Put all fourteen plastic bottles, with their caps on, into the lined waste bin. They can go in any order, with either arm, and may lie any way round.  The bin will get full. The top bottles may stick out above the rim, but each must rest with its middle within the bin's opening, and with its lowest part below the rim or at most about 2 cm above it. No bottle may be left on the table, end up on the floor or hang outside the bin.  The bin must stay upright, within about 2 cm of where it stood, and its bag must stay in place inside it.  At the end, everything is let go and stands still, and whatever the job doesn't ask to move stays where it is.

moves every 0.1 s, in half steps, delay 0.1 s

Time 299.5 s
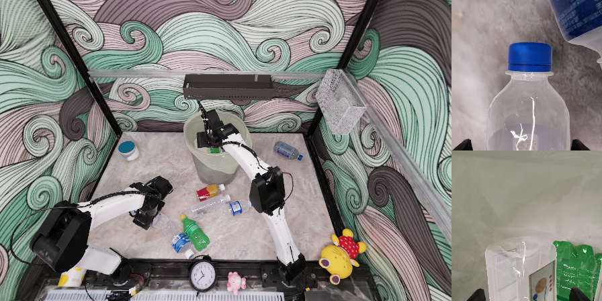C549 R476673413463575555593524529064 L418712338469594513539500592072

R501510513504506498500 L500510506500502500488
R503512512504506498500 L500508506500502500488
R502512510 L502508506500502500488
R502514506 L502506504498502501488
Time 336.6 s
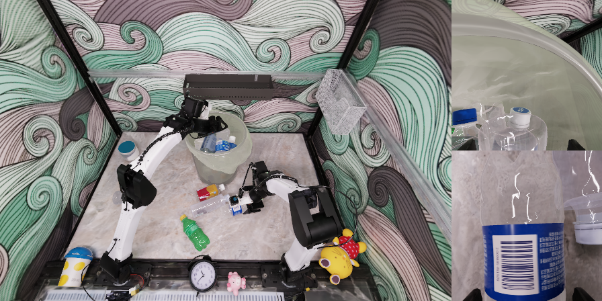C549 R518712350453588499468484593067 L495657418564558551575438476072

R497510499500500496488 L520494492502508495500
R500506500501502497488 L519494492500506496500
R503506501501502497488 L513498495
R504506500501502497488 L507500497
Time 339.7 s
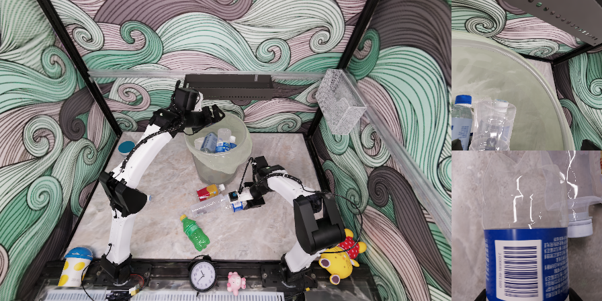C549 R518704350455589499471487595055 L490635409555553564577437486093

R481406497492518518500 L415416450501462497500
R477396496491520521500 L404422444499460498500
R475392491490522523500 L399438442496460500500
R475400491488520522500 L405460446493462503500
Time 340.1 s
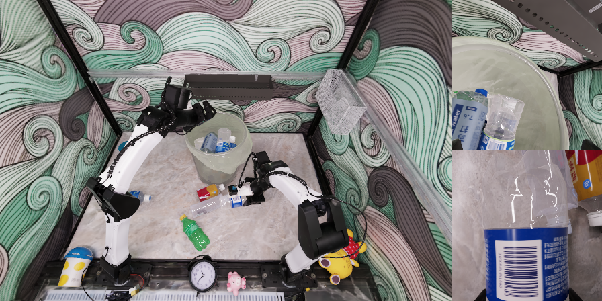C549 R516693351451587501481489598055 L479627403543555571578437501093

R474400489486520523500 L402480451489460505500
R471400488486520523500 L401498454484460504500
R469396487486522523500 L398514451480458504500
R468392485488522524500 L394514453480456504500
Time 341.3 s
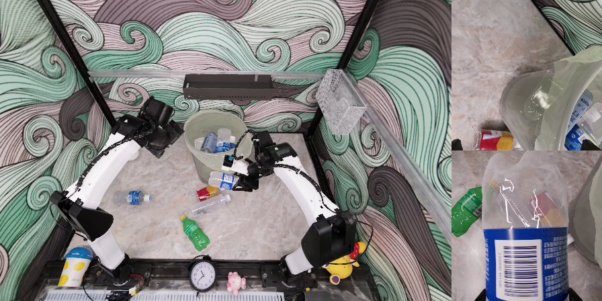C549 R506662352437578506516505599055 L445646385503582557566455561093

R471402486488520524500 L414538453483458507500
R471404488488520522500 L416542452483458507500
R473410492488520522500 L418542452483460507500
R474414494488518522500 L418542452483460507500
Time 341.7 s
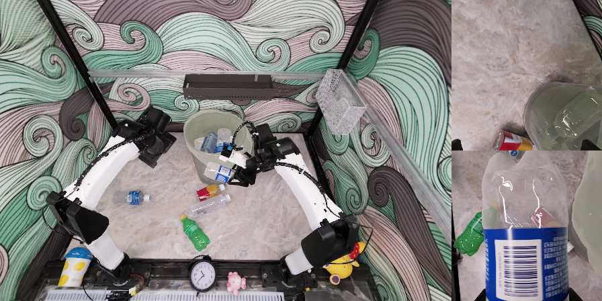C549 R503654352434575509525511596055 L437655380492588547556464575093

R475426497487518521500 L419542451483460507500
R476434499489516520500 L419542451484460509500
R477440501488516518500 L421542450482460509500
R477440503490514517500 L423542449483460511500
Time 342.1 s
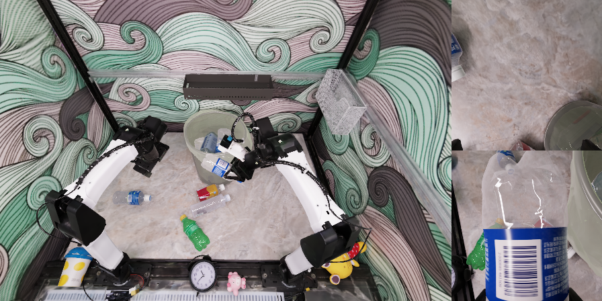C549 R501647353431572512535518592055 L428666374483592534542475587093

R478440505492512516500 L423542449483460511500
R481444506493512516500 L424544447481460512500
R485454500495508515500 L442522459489470509500
R488458498497506514500 L445520460489472511500
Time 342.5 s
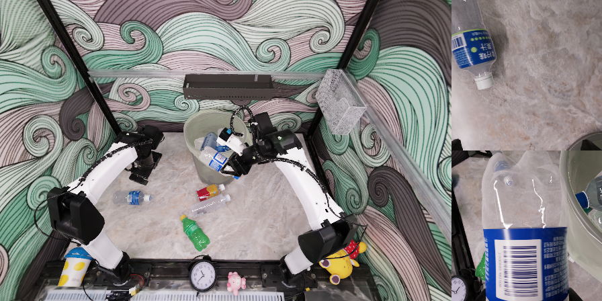C549 R498642355430570514542525587055 L418677369476595519525487596093

R488460498499504513500 L450520462489476511500
R487456501501504513500 L447524459487476512500
R487458501503500512500 L455512469491482510500
R487458501505500511500 L461508473493484509500
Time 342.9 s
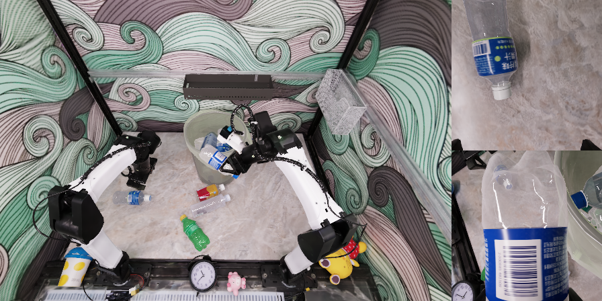C549 R498641356430569515546528584055 L414682365473596511515493599093

R488462498505498511500 L463506474493484509500
R490462497505498511500 L463510472491484510500
R490462497505498511500 L465508473491486510500
R490462497506498510500 L468508474491488510500
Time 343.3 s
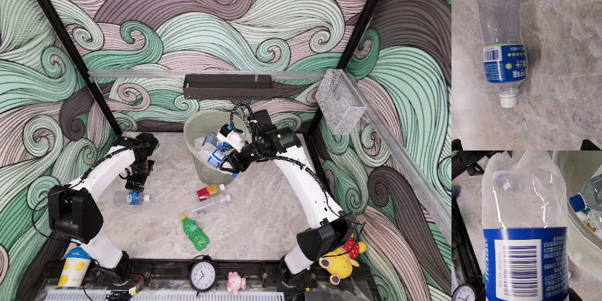C549 R497640357429569515547530583055 L411684363472596508509495599093

R490464497506498510500 L469508476491490510500
R490464497506498510500 L469510476491490510500
R490462497506498510500 L469510476491490510500
R490462497506498510500 L471506477491490510500
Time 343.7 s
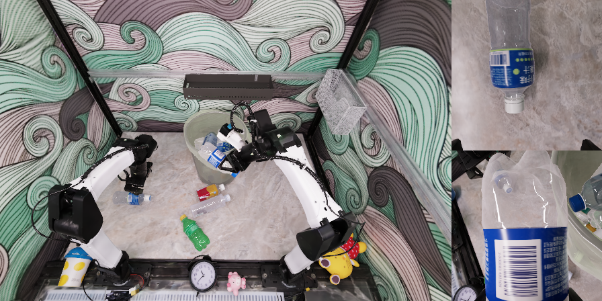C549 R497640357429569515547530583055 L410686362471596505506496600093

R490466497506496509500 L475502480493492509500
R492480497503496507500 L476498484493494509500
R495490498 L478498483493496509500
L478498483493496509500
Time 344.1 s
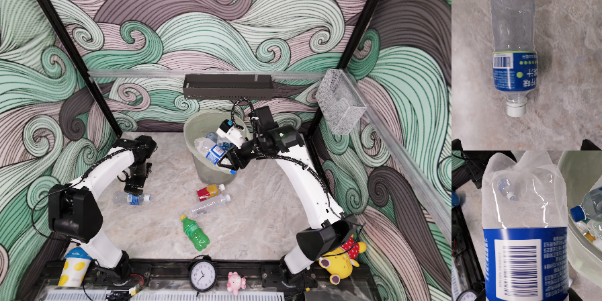C549 R496635357426566517546530584055 L409686362471596504504497600093

L478496483493496509500
L480496482493498509500
L487498484494498507500
L493498488495500504500
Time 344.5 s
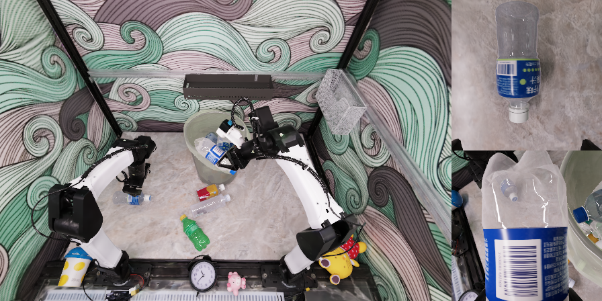C549 R496635356426565516545531584055 L407686361468595503503498600093

L497498493
hold
hold
hold
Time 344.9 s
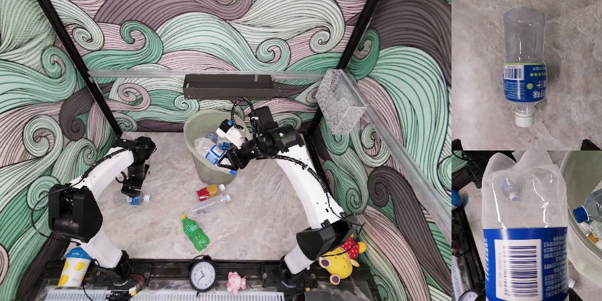C549 R496635356426565516545531584055 L406686359466594501503500600093

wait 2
R492484523493516503500 L499510503
R483466544486530508500 L494522502
R476458564480542510500 L491530504
R477460570479548511500 L490534508
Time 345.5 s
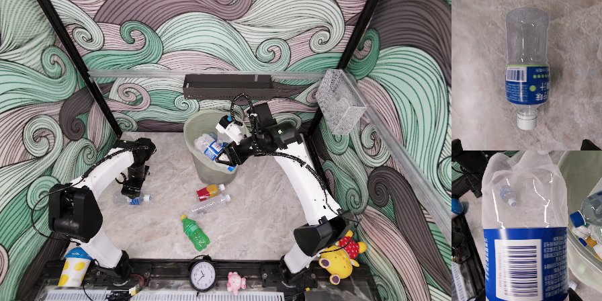C549 R494633360425564518549535580055 L406688358466594499502502600093

R478470574474552511500 L492532512506502498500
R482478577474554511500 L493532514506502500500
R481488579472554511500 L493532514506502500500
R481496581472556511500 L493532516506504500500
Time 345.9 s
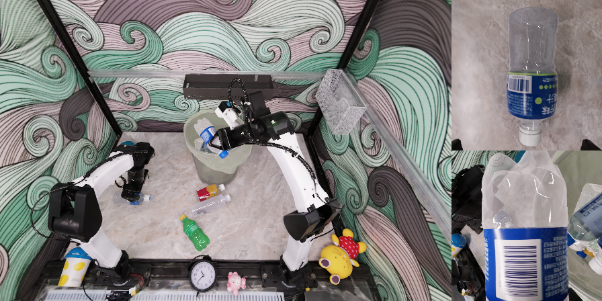C549 R489627373427562529564548560055 L404694358466594498500502600093

R481502581475556512500 L491534515506504498500
R482506583476556514500 L489536515504504498500
R482512583477556514500 L490536517
R480514588480556515500 L492536516504504498500
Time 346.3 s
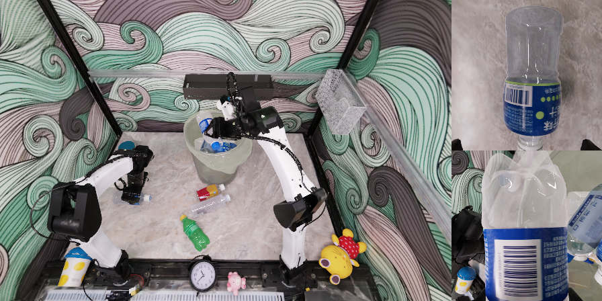C549 R486629383431563536572558538055 L402698358466594499500501600093

R479526586482556514500 L493538514504504498500
R478536584482556514500 L493540514
R481544579484556513500 L493538514
R481548579488554513500 L493538516
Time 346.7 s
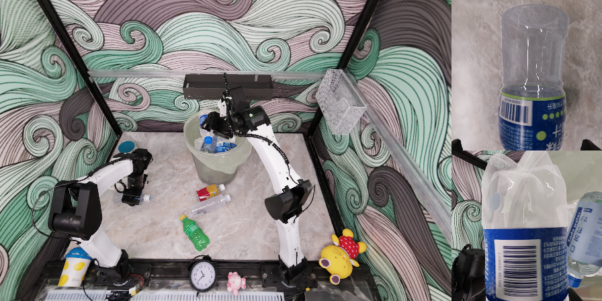C549 R481637396438564545574566509055 L400704358467594499500501600093

R481552564493546514500 L493536514504504500500
R482556551496536510500 L495532513
R485548538501528508500 L495528513
R487518531508524510500 L495522515
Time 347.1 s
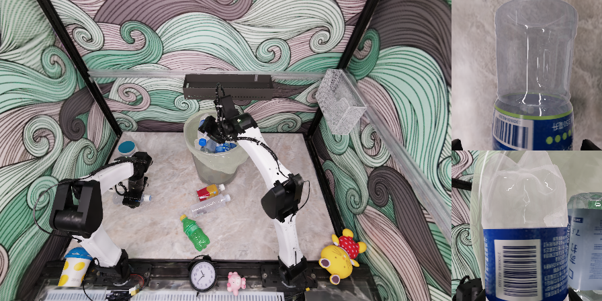C549 R478649401443567548572568491055 L399708358467594499500501600093

R490498528513520510500 L495518513
R494482522515516509500 L496516510
R499472518514514507500 L497516508
R503474512513512505500 L497514508
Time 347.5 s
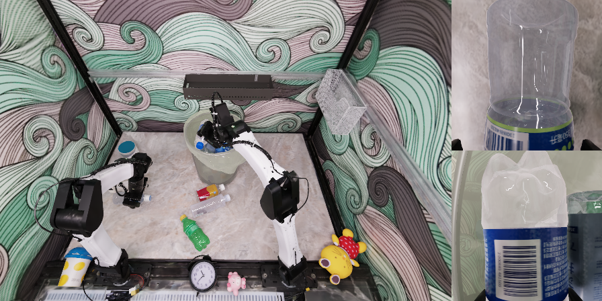C549 R475656405445566551570570485055 L398710359467594500500500600093

R505478507512510504500 L497514508
R505486502512508502500 L497514508
R507480501512506502500 L498514505
R507468501514506503514 L498514505500504500494
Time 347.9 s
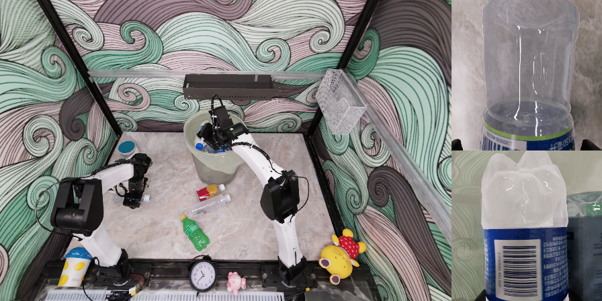C549 R475659405445566552569571484055 L398711359467594500500500600093

R509466501513506501514 L496514506500504500494
R509468501512506502510 L497512508500504500488
R511476500508506499500 L498510505500504500488
R511476500508506499500 L500508504500504500488
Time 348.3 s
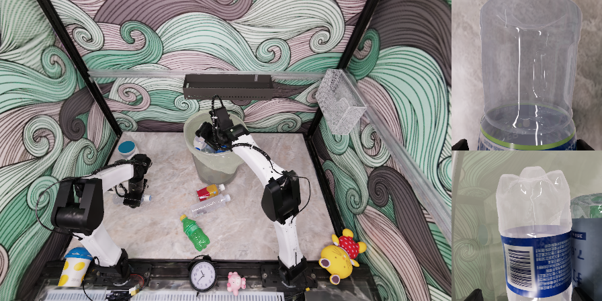C549 R474658406444563553568572485068 L398712359467594500500500600080

R511476500508506499500 L500508504500504500488
R511476500508506499500 L500508504500504500488
R511476500508506499500 L500506504500502500488
R508476499508504499500 L501504502500502500488
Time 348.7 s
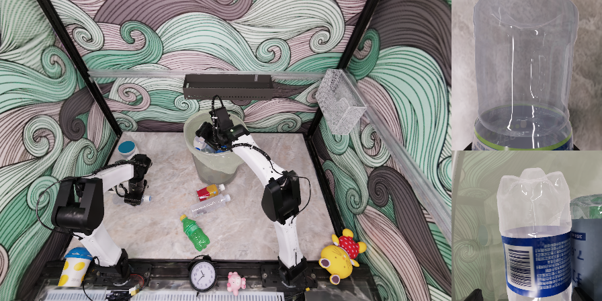C549 R475658406445563554568572485068 L398712359467594501501500600064

R506480500506504500500 L501504502500500500488
R502488499 L501504502500500500488
L501504502500500500488
R500504500 L501504502500500500494
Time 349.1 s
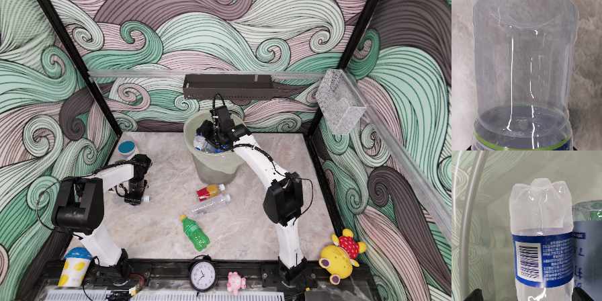C549 R476654405446561558568572487068 L398713359467594501501500600061

R500506500 L501502502500500500494
R500504500 L501502502500500500494
R500504500 L501502502500500500504
R498504501
R500504500
R500504500
R500504500
R498504501
R513480499504494498500 L505484502
R525456498509488496500 L509466505502502499500
R521440498520478490500 L518442508504506498500
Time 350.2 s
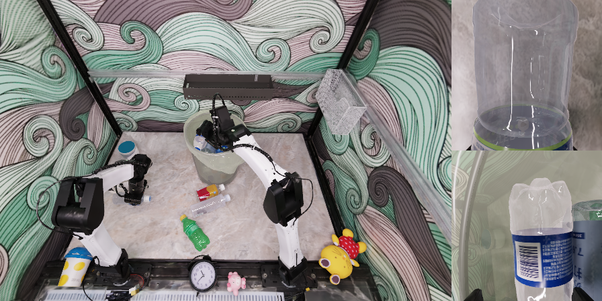C549 R476655405446562557569572488068 L397712360467594500501500600061

R514422498530468488500 L526418511505508496500
R505418491536462483515 L538400515507514495500
R499428481537460480515 L548390513510518494500
R498452479527468482509 L540410503508516493500
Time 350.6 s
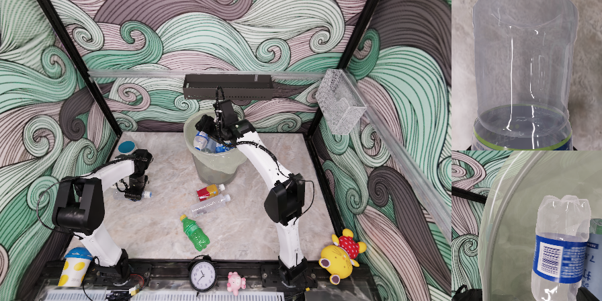C549 R476645405441557557573568508082 L401704364467594504506498600061

R498456468527468480500 L543410500507518491500
R496448458528466480500 L546410501507520491500
R500448463524472486500 L543422500507518491500
R499440455528470484500 L549412504513522488500
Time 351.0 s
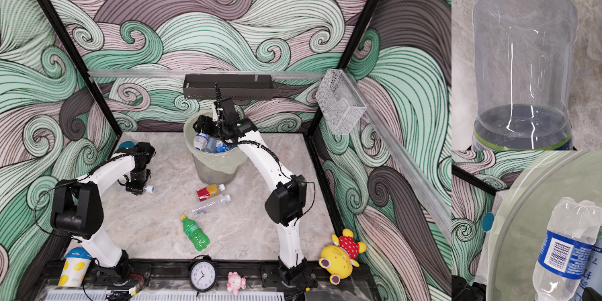C549 R476643403439557555577560522083 L405697365468595508513496599061

R494440444531466481500 L550406501512524487500
R493452451524470486500 L544416502513520488500
R492456443526468483500 L549410504514522488500
R492462438527466480500 L552406500514524488500
